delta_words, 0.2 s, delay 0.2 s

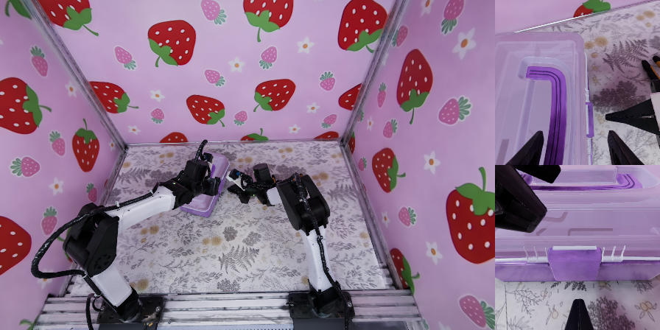R -102 844 548, -87 41 28, 31 1 95, 0. L -170 762 540, 22 68 70, 95 1 -30, 63. Camera 900, -3 78 63, 100 3 0

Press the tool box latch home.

R tipaway 0 L left 2 down 9 away 3 tipaway 0 close 1
